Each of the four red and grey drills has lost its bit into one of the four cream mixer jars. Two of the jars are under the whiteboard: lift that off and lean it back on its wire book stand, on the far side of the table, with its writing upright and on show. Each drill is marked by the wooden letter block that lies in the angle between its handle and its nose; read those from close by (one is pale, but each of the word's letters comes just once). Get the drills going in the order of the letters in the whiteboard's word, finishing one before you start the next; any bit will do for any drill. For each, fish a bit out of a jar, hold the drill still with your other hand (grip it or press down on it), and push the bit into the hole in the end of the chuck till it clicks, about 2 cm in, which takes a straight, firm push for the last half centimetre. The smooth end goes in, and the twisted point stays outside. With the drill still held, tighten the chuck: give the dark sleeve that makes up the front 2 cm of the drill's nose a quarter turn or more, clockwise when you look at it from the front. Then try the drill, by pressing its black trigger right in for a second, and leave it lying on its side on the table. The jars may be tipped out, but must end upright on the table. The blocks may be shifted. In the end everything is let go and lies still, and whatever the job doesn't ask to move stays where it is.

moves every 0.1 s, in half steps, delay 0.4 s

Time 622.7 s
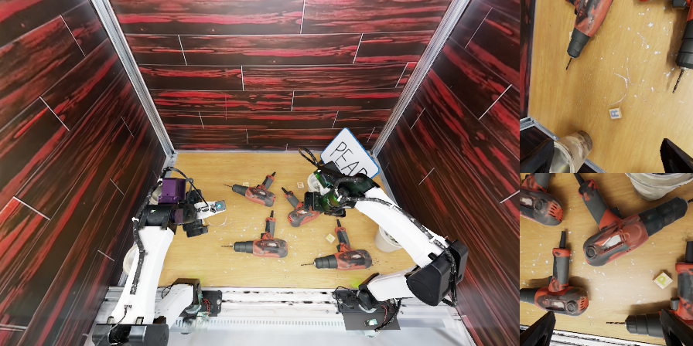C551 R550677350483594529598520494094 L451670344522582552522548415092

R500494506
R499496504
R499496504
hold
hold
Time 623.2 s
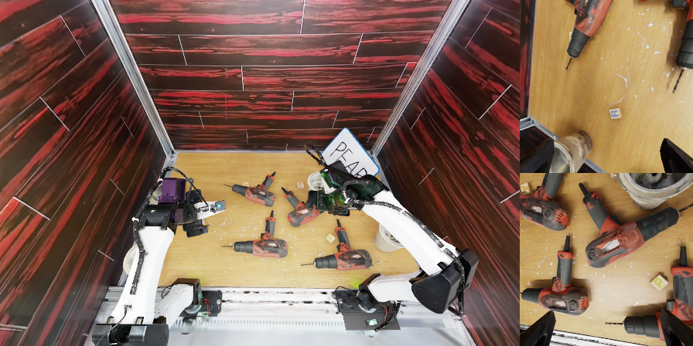C551 R552673350481592534598521495094 L451670344522582552522548415092

hold
hold
hold
hold
hold
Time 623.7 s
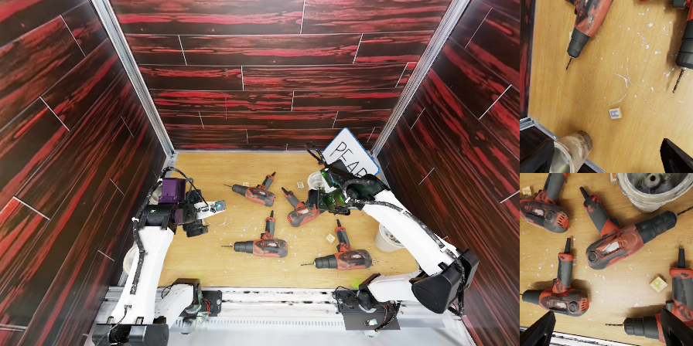C551 R552672351482592535598521495094 L451670344522582552522548415092

hold
hold
hold
hold
hold
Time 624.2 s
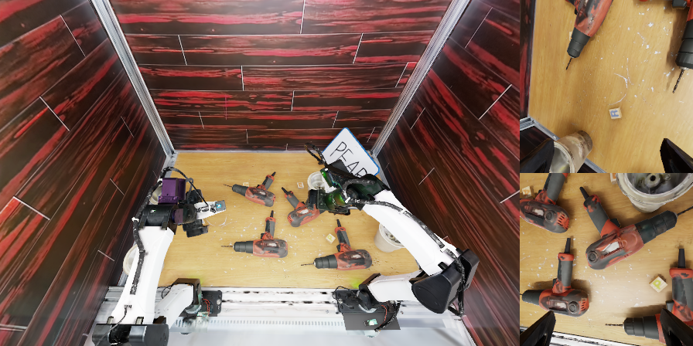C551 R552672351482592535598521495094 L451670344522582552522548415092

hold
hold
hold
hold
hold
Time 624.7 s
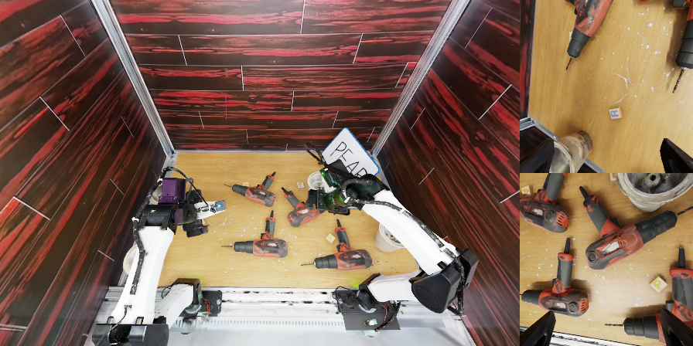C551 R552672351482592535598521495094 L451670344522582552522548415092

done
